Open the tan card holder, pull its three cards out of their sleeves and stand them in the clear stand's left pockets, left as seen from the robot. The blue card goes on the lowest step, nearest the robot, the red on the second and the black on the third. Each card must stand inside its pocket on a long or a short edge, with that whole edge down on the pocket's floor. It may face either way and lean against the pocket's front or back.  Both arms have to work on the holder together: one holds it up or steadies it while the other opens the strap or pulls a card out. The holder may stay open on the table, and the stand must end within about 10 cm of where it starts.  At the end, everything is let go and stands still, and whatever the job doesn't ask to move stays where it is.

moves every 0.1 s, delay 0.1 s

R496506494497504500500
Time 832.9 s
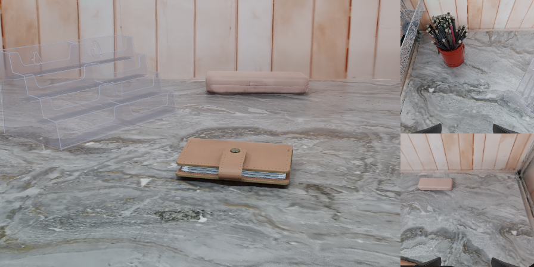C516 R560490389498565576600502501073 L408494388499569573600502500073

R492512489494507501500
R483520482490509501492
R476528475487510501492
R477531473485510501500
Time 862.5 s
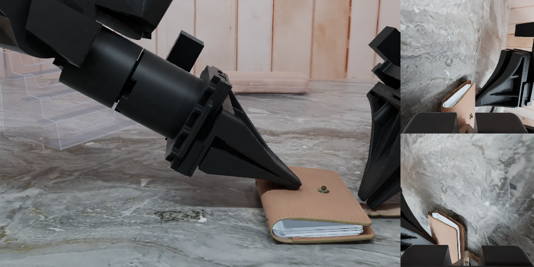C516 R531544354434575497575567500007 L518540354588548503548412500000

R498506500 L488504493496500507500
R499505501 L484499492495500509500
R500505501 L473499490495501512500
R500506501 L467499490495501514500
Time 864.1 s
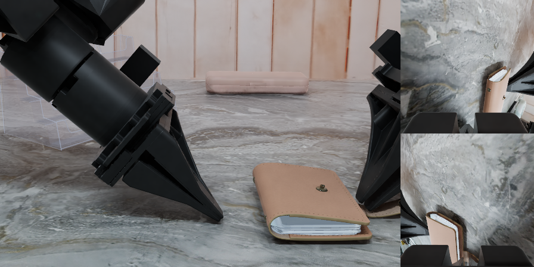C516 R531544354432573497573568499007 L502545350575566499566425506000

R501505501 L506491509505499496500
R501505501 L506491509505499496500
R501505501 L507491510505499496500
R501505501 L507491509504499496500
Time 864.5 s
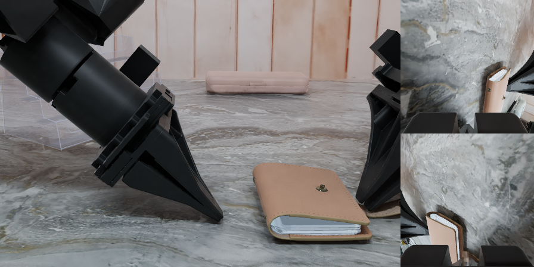C516 R531544354432573497573568499007 L502545350576565499565425506000

R501505501 L506491509504499496500
R501505501 L506491509504499496500
R501505501 L506491509504499496500
R501505501 L506491507503499497500
R501505501 L505492503502500497500
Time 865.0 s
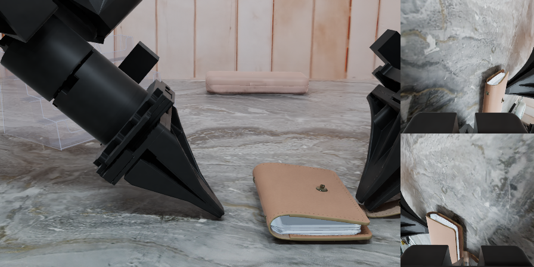C516 R531544354432573497573568499007 L503545352576565502565424505000

R501505501 L505492501
R501505501 L504493500
R501505501 L503494499
R501505501 L503494499
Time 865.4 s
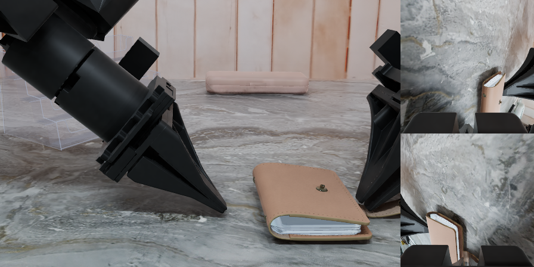C516 R531544354432573497573568499007 L503545353577564503564423504000

R501505501 L503494499
R501505501 L502495500
R501505501 L502495500
R501505501 L501496500
R501505501 L501496499
R501505501 L501497499
R501505501 L501497499
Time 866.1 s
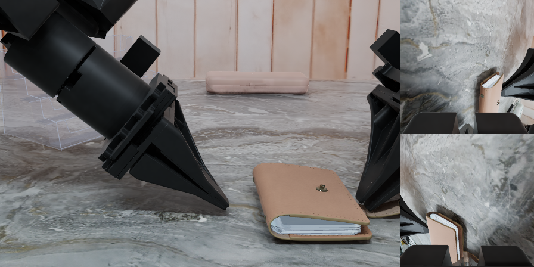C516 R531544354432573497573568499007 L504544353577564503563423504000

R501505501 L500498499
R501505501 L500498499
R501505501
R501505501
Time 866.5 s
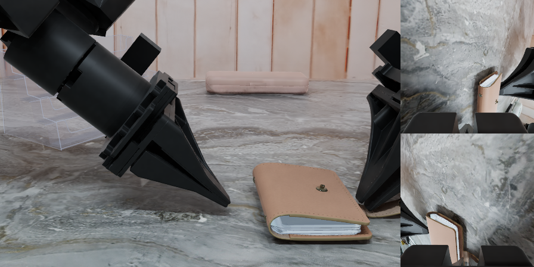C516 R531544354432573497573568499007 L504543353578563503563422504000

R501505501
R501505501
R501505501
R501502501501499496500 L501501500
R501499500500500495500 L503502500
R500499501501500495500 L507502501
R498499502501499496500 L509502500
R497499502502499496500 L510504500
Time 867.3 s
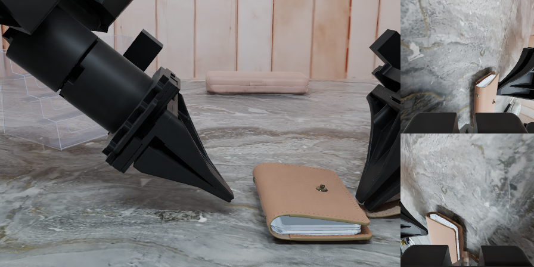C516 R531544354432574497574568499007 L505542353578562503562422503000

R496500503502499497500 L507508500
R495501503502499497500 L505511500498499503500
R496503502502499497500 L503513500498499503500
R497504501501499497500 L501515500498499504500
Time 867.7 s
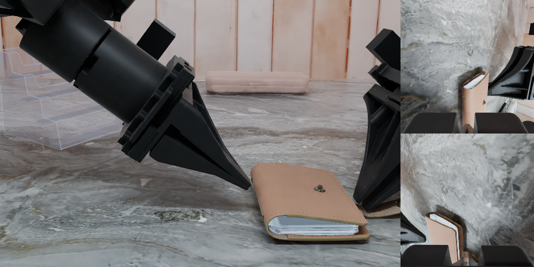C516 R530544354433574497574567499007 L508540353580560503560420502000

R498504501501499498500 L499515500498499504500
R498504501501499498500 L498515500498499504500
R498504501501499498500 L498515500499499504500
R498504501501499498500 L498515500498499504500
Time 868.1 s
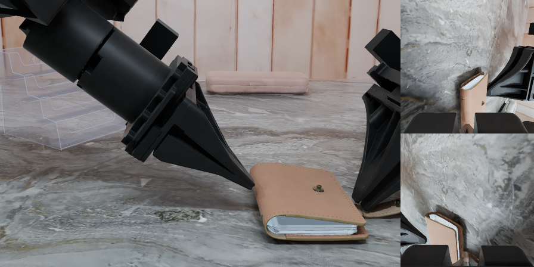C516 R530544354433574497574567499007 L508540353580560502560420502000

R498504501501499498500 L498513500499499504500
R498504501502499498500 L498508501
R498504501501499498500 L499503501
R498504501501499498500
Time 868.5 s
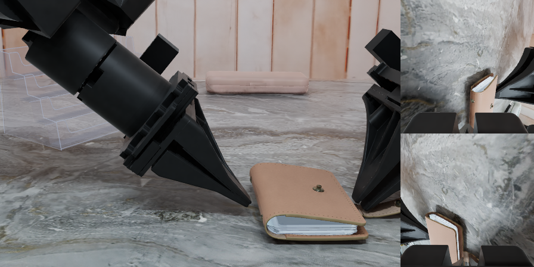C516 R530544354433574497574567499007 L508543353578563502563422504000

R498504501501499498500
R498504501502499498500
R498504501501499498500
R500501500 L502500500
R502499499 L503500500
R501499499 L503500500
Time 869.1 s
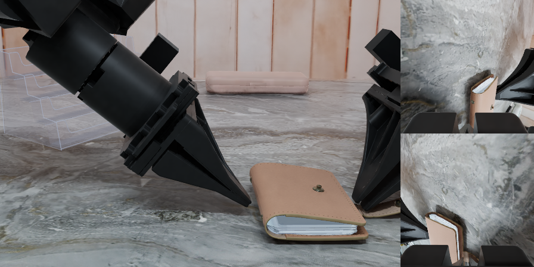C516 R530544354433574497574567499007 L508544353577563502563423504000

R501498500501499497492 L503501500
R500498501501499498492 L502501500
R498498501
R497498501
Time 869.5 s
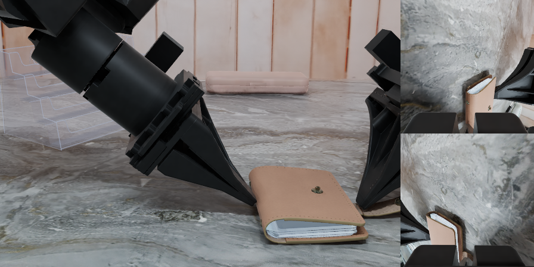C516 R530544354434575497575566499000 L509543353577563502563423503000

R496498501
R496498502
R496500502
R496501502502499499500
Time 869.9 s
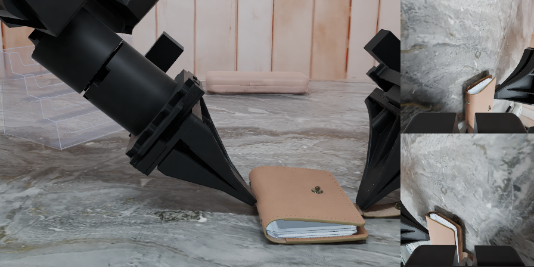C516 R530545354434575497575566500000 L509543353577563502563423503000

R496503501
R496504500501499499500
R496504500
R496504500
R496503500
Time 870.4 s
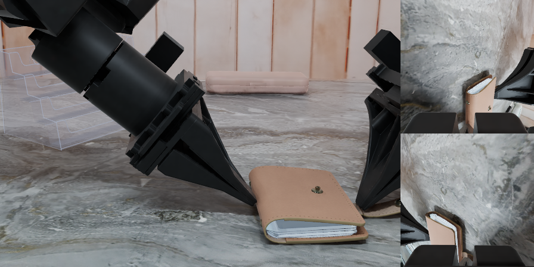C516 R530545354434575497575566500000 L509543353577563502563423503000

R496503500
R496503500
R496503500
R496503500
R496504500
R499500499500499495500
R501496497499500491500 L499501500
R500493499500500492500
R499491500501499494500
R498491501500500497500
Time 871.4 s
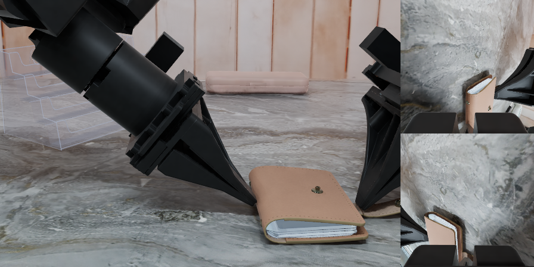C516 R530545354437578497578563501000 L509543353577563502563423503000

R496491502
R496492502
R495493502501501499500
R494495502
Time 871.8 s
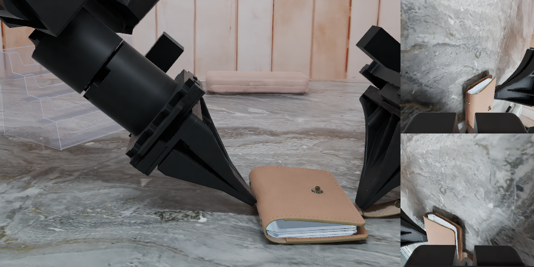C516 R530545354439579496579562501000 L509543353577563502563423503000

R494496502
R493498502
R493500502
R493501501
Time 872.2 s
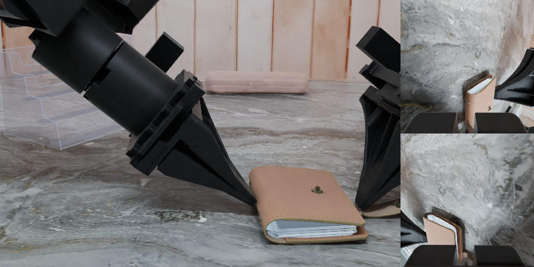C516 R530545354439579496579561500000 L509543353577563502563423503000

R493502500501499500500
R494502500
R494502500
R494502500
R493502500
R493502500
R494502500
R494502500
R494502500
R498504500500500491500
R503506499500502482500
R502506500501501478500
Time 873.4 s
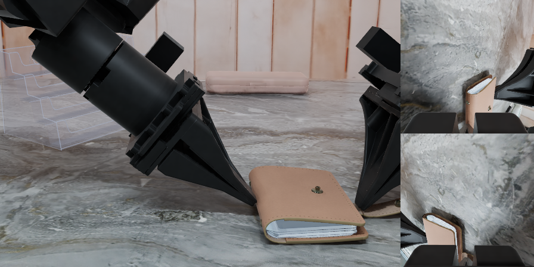C516 R530545354441581497581559499000 L509543353577563502563423503000

R501505500501500478500
R499503500501500485514
R496502500501500492506
R494501500501500497508
